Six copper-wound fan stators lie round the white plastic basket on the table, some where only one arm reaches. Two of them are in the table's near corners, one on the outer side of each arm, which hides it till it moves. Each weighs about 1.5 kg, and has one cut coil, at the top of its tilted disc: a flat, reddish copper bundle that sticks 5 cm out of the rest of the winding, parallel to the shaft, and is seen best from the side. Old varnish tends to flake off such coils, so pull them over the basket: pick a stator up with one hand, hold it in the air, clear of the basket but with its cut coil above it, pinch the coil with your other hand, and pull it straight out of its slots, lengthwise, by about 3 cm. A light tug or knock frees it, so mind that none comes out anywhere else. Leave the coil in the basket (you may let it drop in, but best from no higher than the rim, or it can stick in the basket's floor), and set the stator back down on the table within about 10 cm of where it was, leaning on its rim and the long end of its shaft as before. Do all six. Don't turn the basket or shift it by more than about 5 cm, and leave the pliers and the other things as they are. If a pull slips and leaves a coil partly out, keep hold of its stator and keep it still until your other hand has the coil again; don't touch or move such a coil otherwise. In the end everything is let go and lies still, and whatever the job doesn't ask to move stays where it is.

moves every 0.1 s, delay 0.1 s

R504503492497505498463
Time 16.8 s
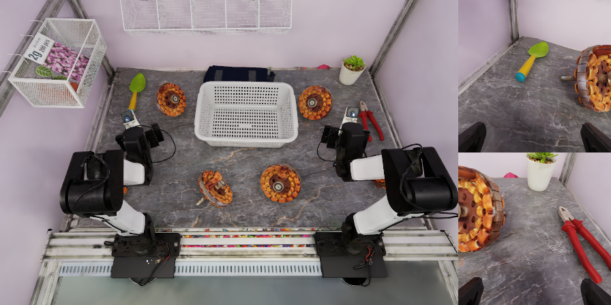C559 R597692393529540587596490473081 L418688391472530591594490532089

R508507485493510496462
R510507476490514493479
R512504470490518492500
R515502464489521490500
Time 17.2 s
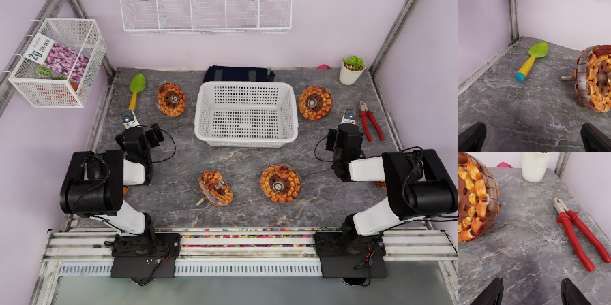C559 R597693388537545582593483468052 L418688391472530591594490532089

R517502460488524488500
R518501457488525487500
R518497456488526486500
R519493456490525485500
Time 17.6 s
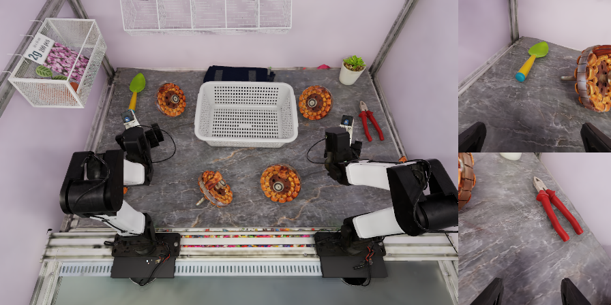C559 R599695377554549568584469455052 L418688391472530591594490532089

R521491455491525485500
R522491453491525484500
R523490453491524483500
R523489456491523482500
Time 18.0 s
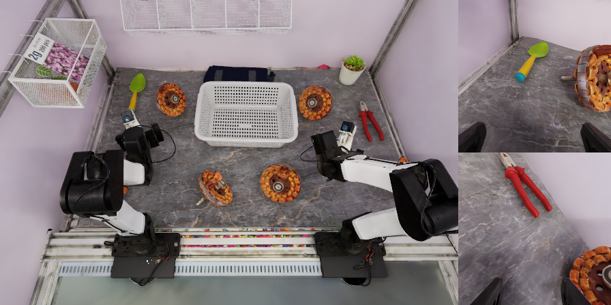C559 R602694365574548548567454442052 L418688391472530591594490532089

R524490456490522481500
R524488461490521481500
R523486466491519481500
R518484476494513484500
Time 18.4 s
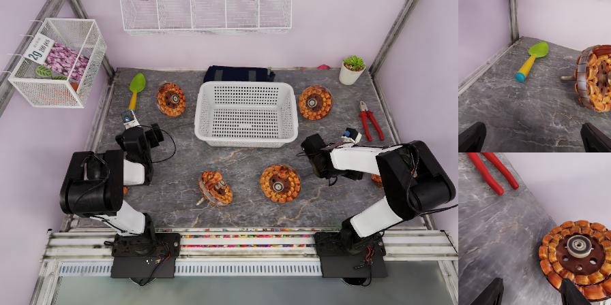C559 R606695357585544529551441437052 L418688391472530591594490532089

R518483483494512484500
R518483489493511485500
R516485493494509486500
R515485495494507487500
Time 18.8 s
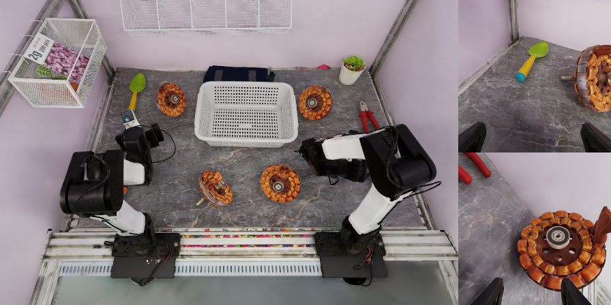C559 R610694353592536514536433435052 L418688391472530591594490532089

R513486497494506488500
R512487500494505489500
R511488501493504490500
R510488501493504491500
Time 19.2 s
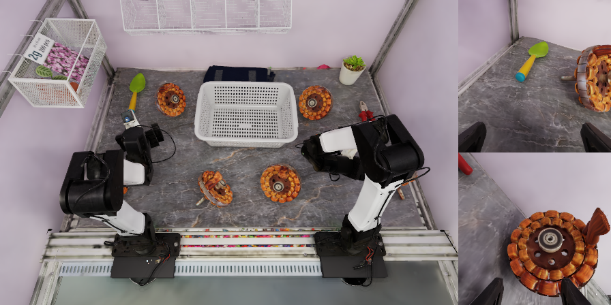C559 R612694354594533507529430434052 L418688391472530591594490532089

R509489501493503491500
R508490501494502492500
R507489499494500493500
R505489499495499493500
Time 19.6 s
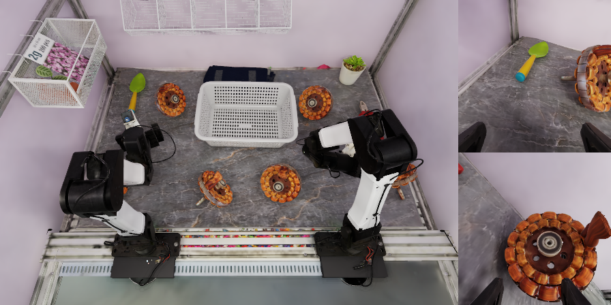C559 R613694355595531502524429435052 L418688391472530591594490532089

R504489499495498494500
R504489499495498494500
R504489499495498494500
R504489499495498494500
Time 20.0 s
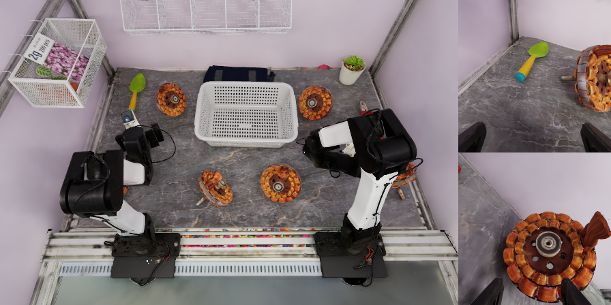C559 R614694355595530502524428435052 L418688391472530591594490532089

R503490499495498495500
R503493499496499496500
R502496499497499498500
R501498499
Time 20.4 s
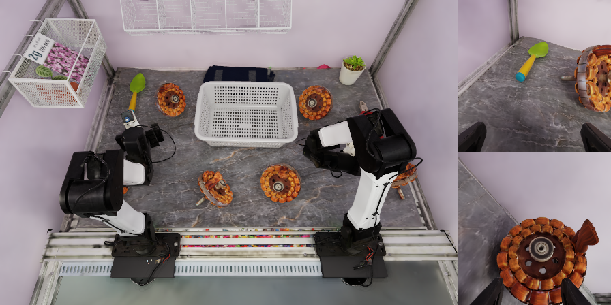C559 R615691355597525503522425438052 L418688391472530591594490532089

hold
hold
hold
hold
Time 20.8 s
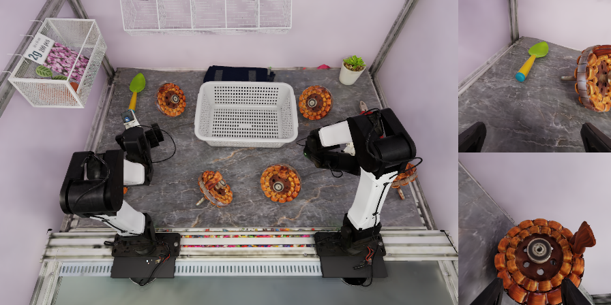C559 R615691355597525503521424438052 L418688391472530591594490532089

R506500500499502499500
R512499501499504497500
R520502503499505496500
R524504506499505495500
R525506507499502497500
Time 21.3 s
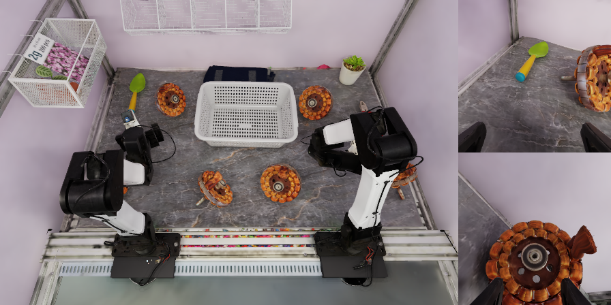C559 R620691354597522496515422439052 L418688391472530591594490532089

R523507509
R516506509
R514504507503498499500
R512502507504498499500
